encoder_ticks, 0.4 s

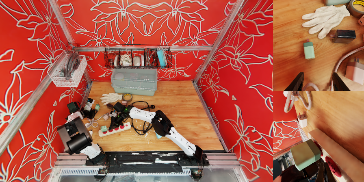R joints 60 151 127 -35 -49 52, 198 271 47, -47 68 -56, 12 -58 -81, 0. L joints 36 87 46 -18 35 46, 333 420 85, 67 -23 -71, -33 -94 -1, 50. Camera -128 63 883, 64 1 -77, 0 -100 -1
2726,3770,3499,1650,1493,2637,0,2453,3044,2567,1847,2449,2566,50

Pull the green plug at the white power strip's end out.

2726,3769,3503,1649,1492,2636,0,2488,2942,2585,1570,2445,2823,51
